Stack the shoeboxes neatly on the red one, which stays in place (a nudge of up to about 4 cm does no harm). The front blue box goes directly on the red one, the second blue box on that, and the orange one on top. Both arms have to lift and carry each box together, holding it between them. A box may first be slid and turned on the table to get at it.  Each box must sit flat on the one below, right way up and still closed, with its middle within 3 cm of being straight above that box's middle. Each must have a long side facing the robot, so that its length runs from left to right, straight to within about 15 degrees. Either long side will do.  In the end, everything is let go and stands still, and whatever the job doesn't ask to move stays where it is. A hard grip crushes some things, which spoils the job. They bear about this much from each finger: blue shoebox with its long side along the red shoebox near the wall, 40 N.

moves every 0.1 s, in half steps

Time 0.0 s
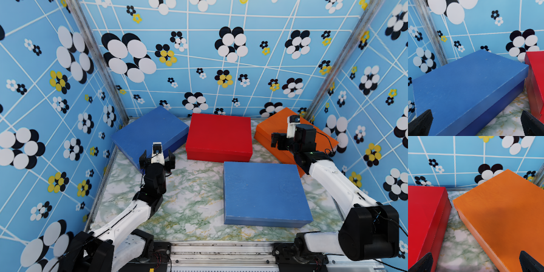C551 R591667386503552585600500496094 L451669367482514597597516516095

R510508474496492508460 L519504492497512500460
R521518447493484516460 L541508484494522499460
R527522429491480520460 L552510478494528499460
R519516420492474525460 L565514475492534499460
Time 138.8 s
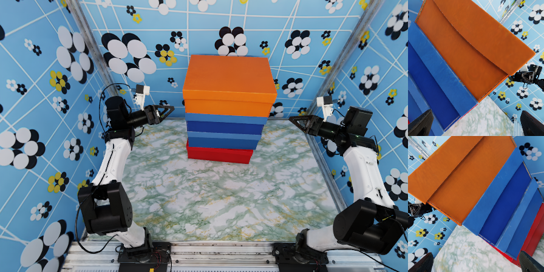C551 R586631376422518561556564552093 L468625387587503548540439432093

R500476497515502493500
R502474499515504493500
R502474499515504493500
R502474499515504493500
R502474499515504493500
R502474499515504493500
R502474499515504493500
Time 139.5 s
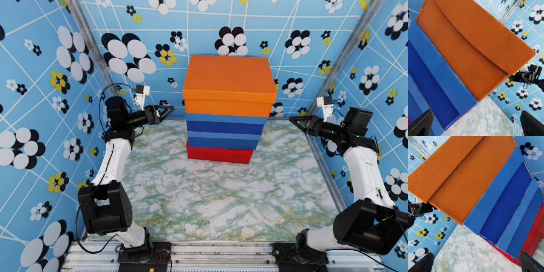C551 R586630376422517560556564553093 L468626387587503548540438432093

R501476502515504493500
R503482503513504494500
R504492505507504496500
R504498507
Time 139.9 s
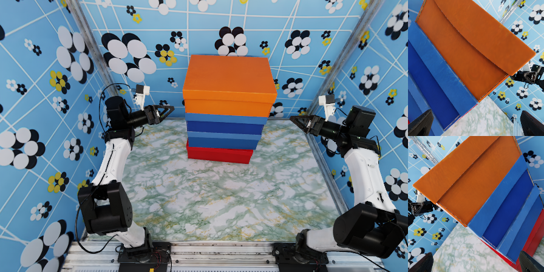C551 R585628375423516561557560556093 L468625387587503548540438432093

R504498507
R504498507
R504498507
R504498507
R504498507
R504498507
R502500506
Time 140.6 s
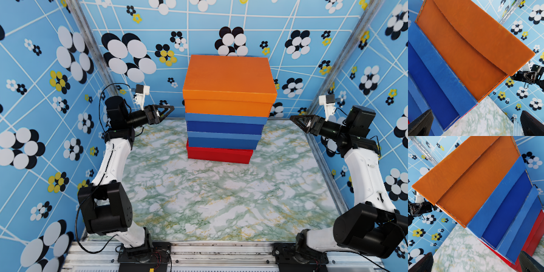C551 R586627376423516562558560556093 L468625387587503548540438432093

R503500503
hold
hold
hold
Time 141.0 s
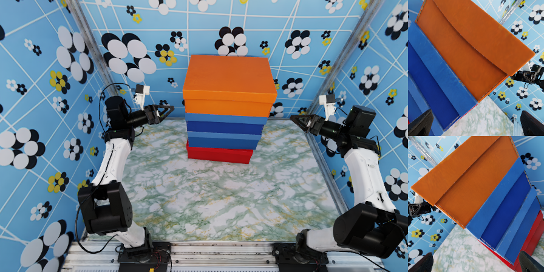C551 R586627376424516563558559556093 L468625387587503548540438432093

hold
hold
hold
hold
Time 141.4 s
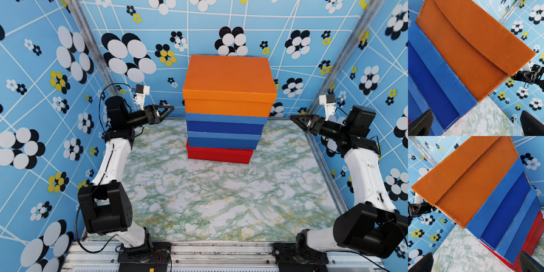C551 R586627376424516563558559556093 L468625387587503548540438432093

hold
hold
hold
hold
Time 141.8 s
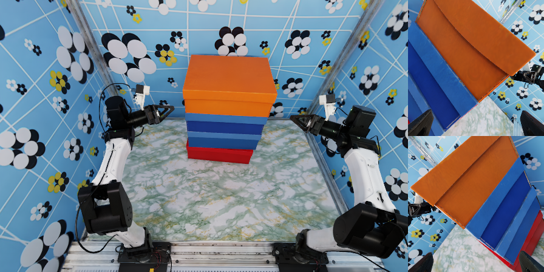C551 R586627376424516563558559556093 L468625387587503548540438432093

hold
hold
hold
hold
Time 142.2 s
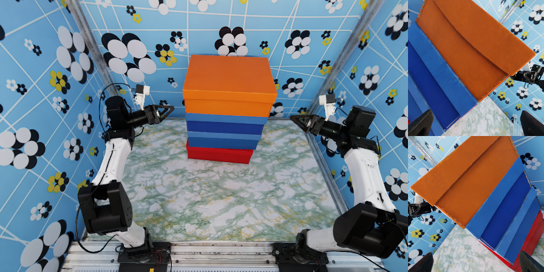C551 R586628376424516563558559556093 L468625387587503548540438432093

done
